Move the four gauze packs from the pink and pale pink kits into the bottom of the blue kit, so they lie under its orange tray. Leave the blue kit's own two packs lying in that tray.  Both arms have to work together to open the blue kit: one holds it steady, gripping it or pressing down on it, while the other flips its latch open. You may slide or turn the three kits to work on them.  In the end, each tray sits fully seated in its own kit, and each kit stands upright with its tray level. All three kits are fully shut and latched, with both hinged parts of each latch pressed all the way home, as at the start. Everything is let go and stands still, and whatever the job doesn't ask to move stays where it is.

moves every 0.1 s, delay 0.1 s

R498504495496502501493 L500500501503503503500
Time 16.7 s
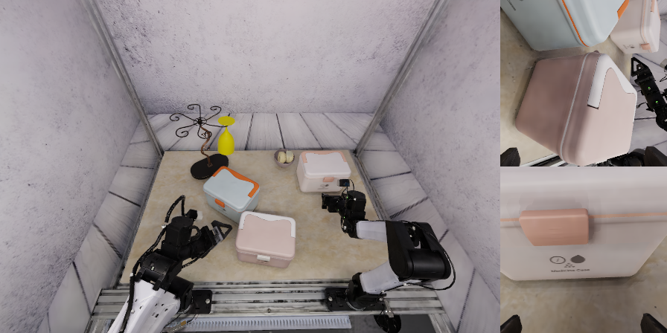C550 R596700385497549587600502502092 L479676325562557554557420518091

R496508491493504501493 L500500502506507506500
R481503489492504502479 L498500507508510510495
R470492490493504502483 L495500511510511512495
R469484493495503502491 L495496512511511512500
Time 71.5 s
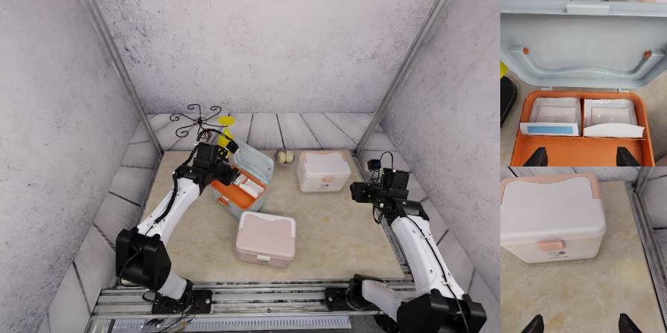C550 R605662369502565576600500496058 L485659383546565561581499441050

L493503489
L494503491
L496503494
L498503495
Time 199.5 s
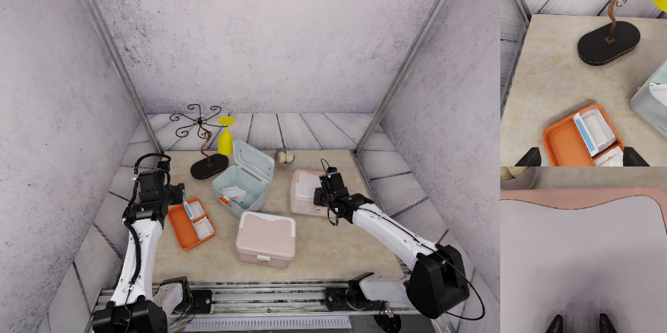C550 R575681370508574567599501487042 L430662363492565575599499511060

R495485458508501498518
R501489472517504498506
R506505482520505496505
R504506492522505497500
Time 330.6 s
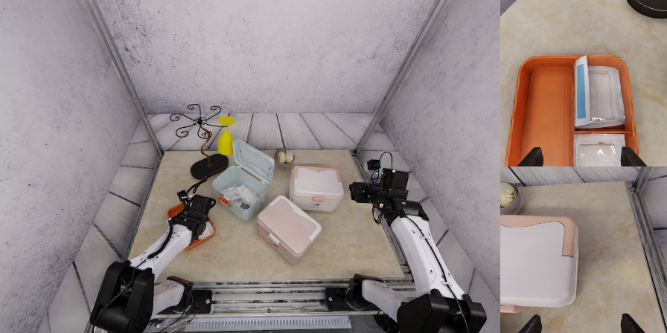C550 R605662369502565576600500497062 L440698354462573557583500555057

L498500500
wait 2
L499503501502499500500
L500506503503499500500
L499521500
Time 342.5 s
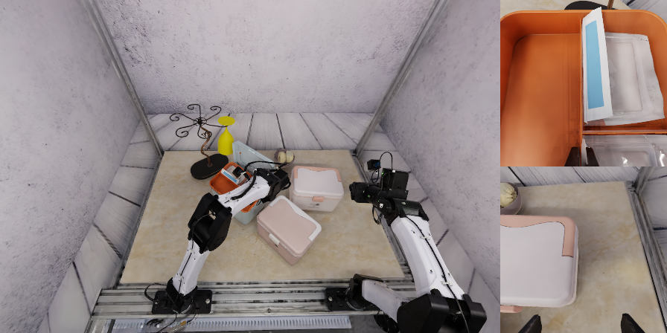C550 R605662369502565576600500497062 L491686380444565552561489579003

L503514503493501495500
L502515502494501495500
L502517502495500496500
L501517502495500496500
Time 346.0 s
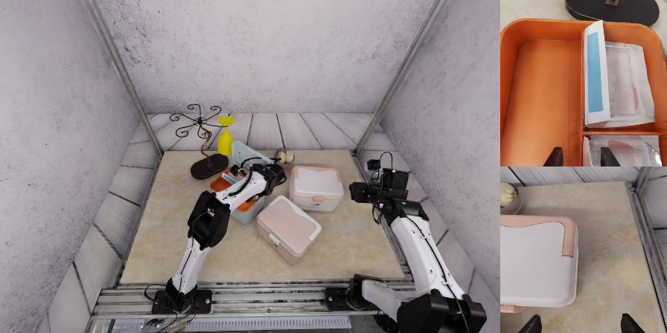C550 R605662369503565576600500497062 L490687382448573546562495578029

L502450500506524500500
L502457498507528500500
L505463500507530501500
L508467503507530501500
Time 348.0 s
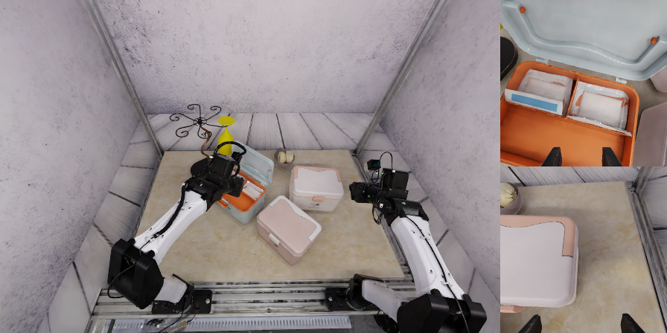C550 R605662369503565576600500497062 L489664373534570562589496455029

L504458501512521497500
L504460503512514496500
L504466502511509497500
L505471501509506497500
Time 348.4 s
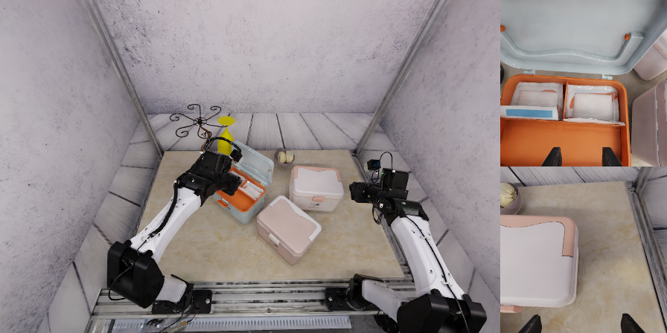C550 R605662369503565576600500497062 L489660373544569558582497443029

L504472502509504497500
L503471503509503497500
L503471504510502497500
L502473504509502497500
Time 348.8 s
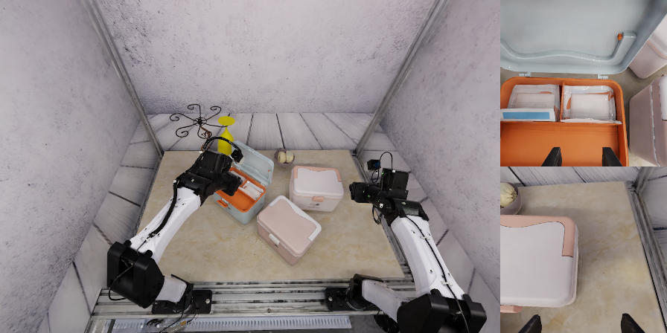C550 R605662369503565576600500497062 L490659373545567558580497441029

L501479503507501497500
L501487503505501498500
L500495503
L500500502
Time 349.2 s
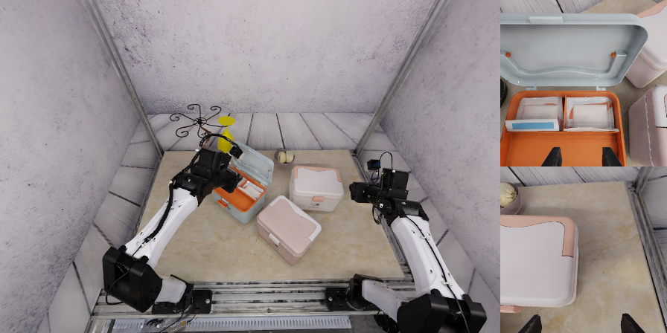C550 R605662369503565576600500497062 L490653373548563562579499439029

hold
hold
L500502500
L500502500
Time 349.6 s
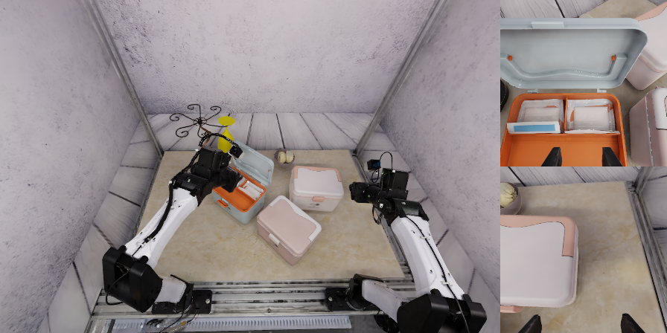C550 R605662369503565576600500497062 L490653374548562562579500439029

L500502500
L500502500
L500502500
L500502500
L500502500
L500502500
L500502500
L500502500
L500502500
L500502500
L503500504499498500500
L506498507499497500500
L518493515500497499496
L527488521501497499500
L530487521
L530486522501498499495
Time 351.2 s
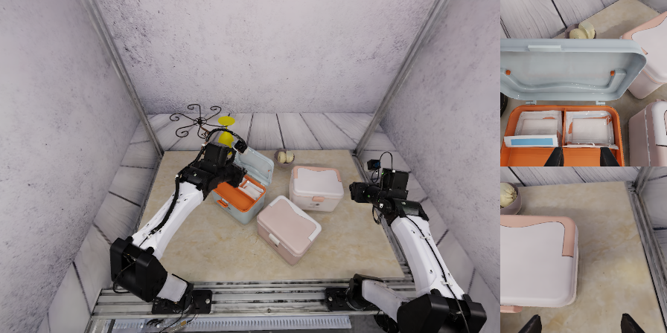C550 R605662369503565576600500497062 L497650379548561563580499440026

L529485521501498499495
L532484521501498499500
L524491515
L524498517500498500500
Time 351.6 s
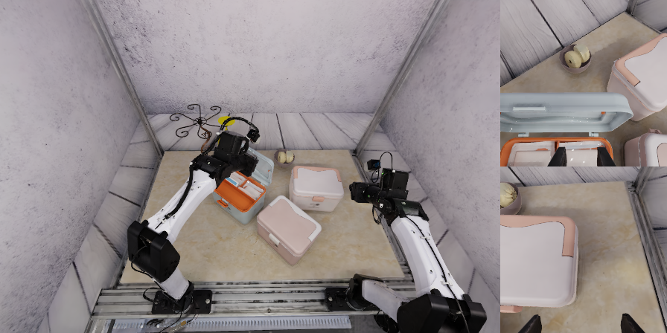C550 R605662369503565576600500497062 L508643387551557565579500439022

L524504521
L526505524499498500500
L528510527
L526514528499499500500
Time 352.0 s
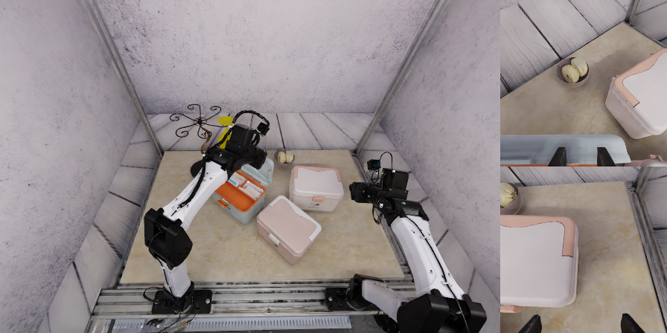C550 R605662369503565576600500497062 L516643395551556565579500439022

L525514528
L518520520498499502500
L513523512497499503500
L503521499497499503500
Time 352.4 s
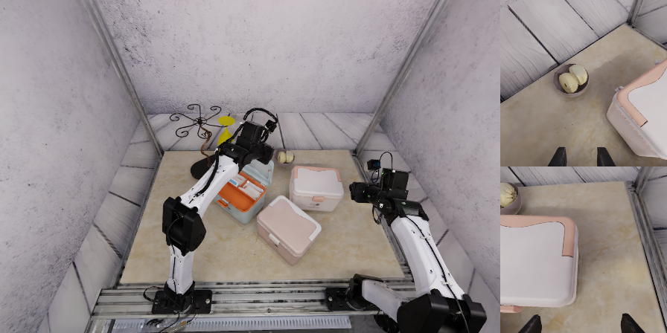C550 R605662369503565576600500497062 L521649402550558564579499439022

L496517491497499503500
L488518481496499504500
L481519472494499505500
L473524464491500508500
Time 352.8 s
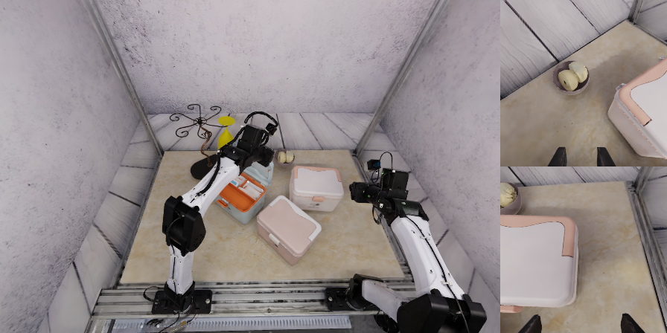C550 R605662369503565576600500497062 L520650400550557565579500439022

L470529460488500509500
L476531466488501509500
L471536467487501510500
L468540467486501511500
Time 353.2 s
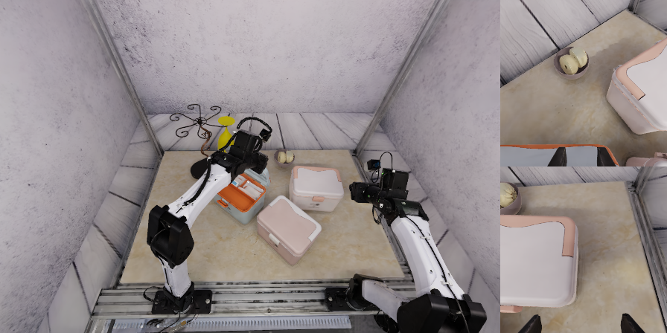C550 R605662369503565576600500497062 L514651392548560563579501439022

L468539468486501511500
L466539470488501510500
L465531473492502507500
L470520477495502504500
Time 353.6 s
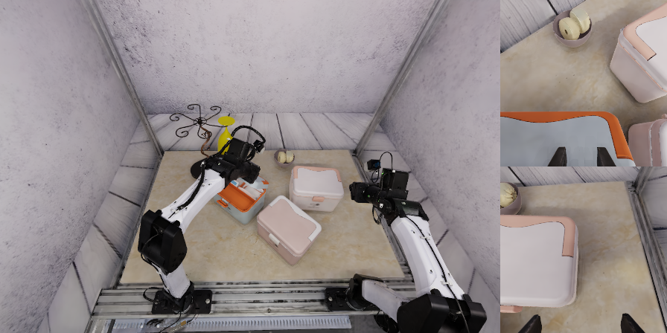C550 R605662369503565576600500497062 L504664383542572555579500439022

L471516481498502502500
L473518483
L476520484
L476522487502502500500
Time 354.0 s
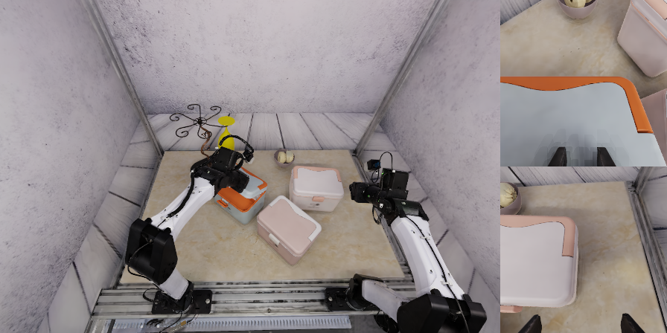C550 R605662369503565576600500497062 L493671378540575552580499440022

L477522490503503499500
L478522491503503499500
L478519492503503499500
L478516491503503499500
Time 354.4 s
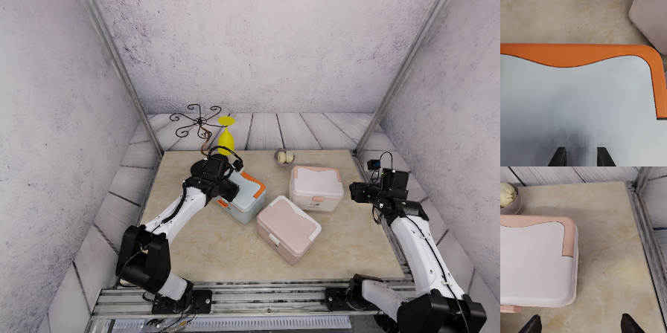C550 R605662369503565576600500497062 L485680375540576551580499440022

L481514490502503499500
L484513490501502500500
L486511484498502501509
L485509477496502502509
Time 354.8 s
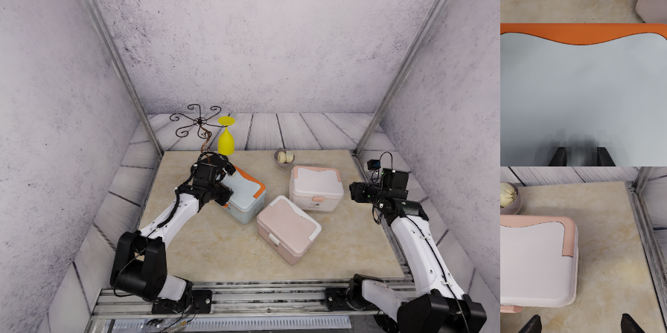C550 R605662369503565576600500497062 L480681373542573554579500439025

L476497467497501501530
L471485459499501500525
L476486464506502495518
L486494473512504491506
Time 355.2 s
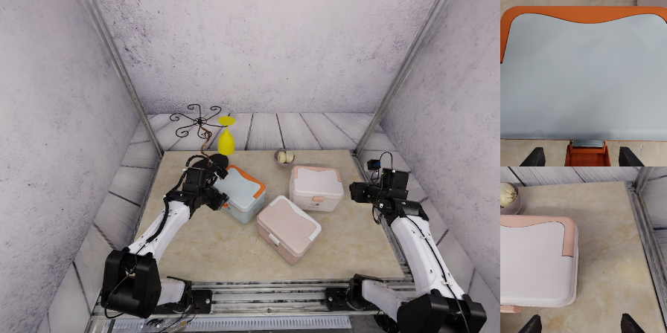C550 R605662369503565576600500497062 L471676366541570558581502441056

L494513480513505488505
L498517487514505487500
L501508494514504489500
L503499498513504492500
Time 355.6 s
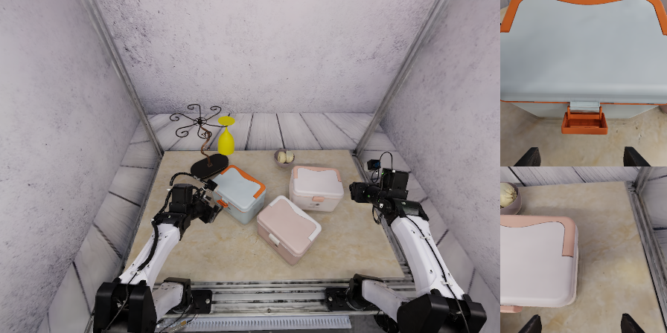C550 R605662369503565576600500497062 L467684358548561563580498441061

L504495500511503494500
L503499498507502495500
L501504496504501496500
L500505495502501497500
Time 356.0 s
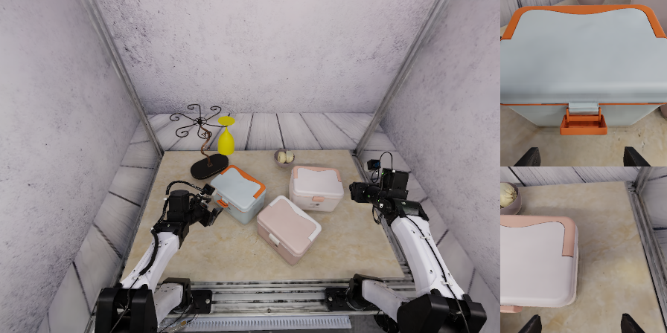C550 R605662369503565576600500497062 L467684359551553567579501439061

L500506494501500497500
L500506494501500497500
L501505494
L501503496
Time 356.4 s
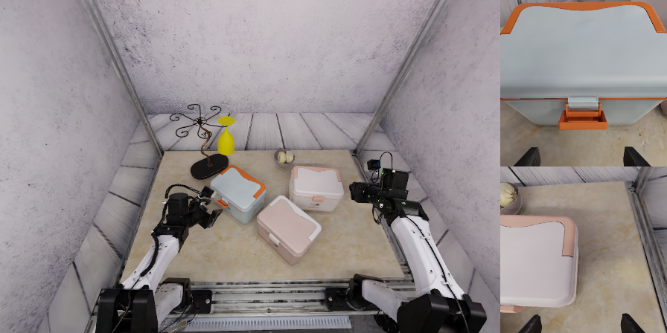C550 R605662369503565576600500497062 L467685358551552568580500440061

L501501497
L501501497
L501502496
L502502496
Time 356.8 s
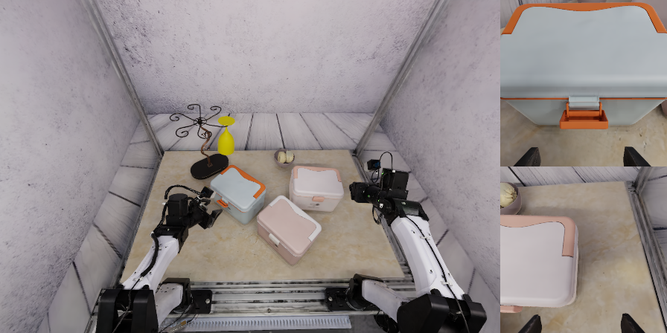C550 R605662369503565576600500497062 L467685358552551569580500440061

L501502497
L501501498
hold
hold
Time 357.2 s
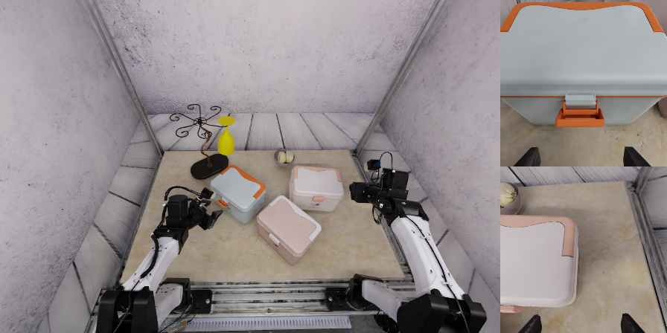C550 R605662369503565576600500497062 L467686357553551568580499439061

hold
hold
L501497504505500497500
L502494507510501495500
L503500509516501490500
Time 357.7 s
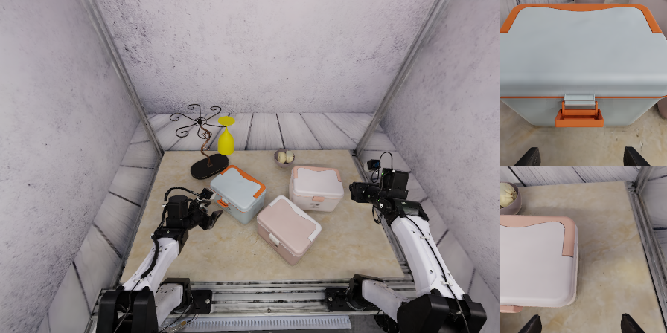C550 R605662369503565576600500497062 L467686357554546570579499439061

L505504511521501486500
L506500515524501485500
L507484521529500486500
L510480525523499490500
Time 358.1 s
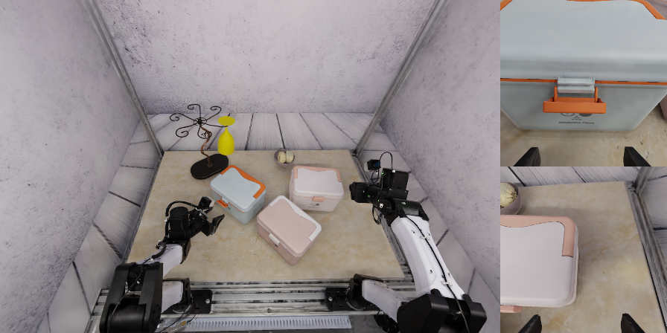C550 R605662369503565576600500497062 L468696358558534574579494439061

L512484525516499495500
L513488519510500497500
L510493516506500499500
L504492515505498500500
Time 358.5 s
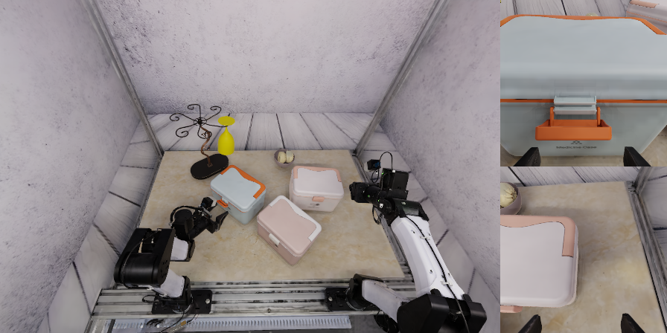C550 R605662369503565576600500497062 L472695362561524575578497438061

L501492512504498500500
L500495509503498501495
L500497508502498501495
L499497508502498501494
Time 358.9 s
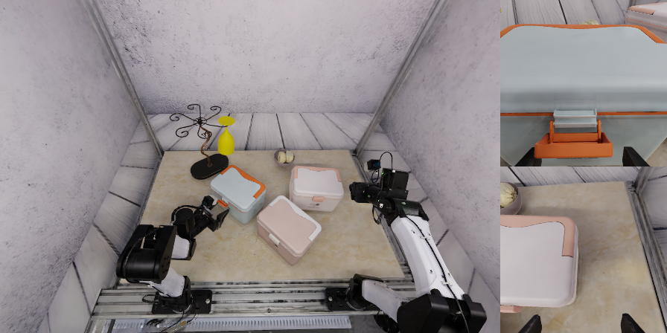C550 R605662369503565576600500497062 L473694363561522576578497438057

L500497508502498501494
L499499507501498501494
L500500504500499501494
L499501502500499500494
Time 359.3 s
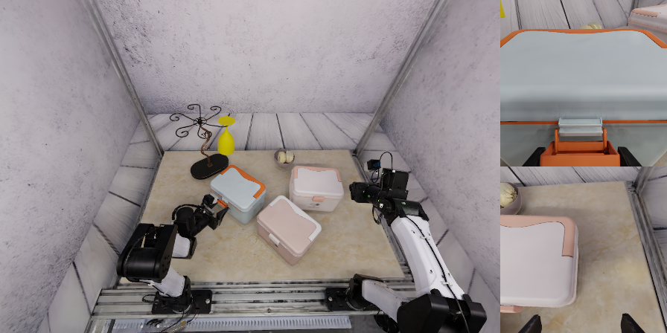C550 R605662369503565576600500497062 L473693365560521577579499439049

L500501501500500500494
L500502500499500500494
L500501500499500500494
L499501500500500500494
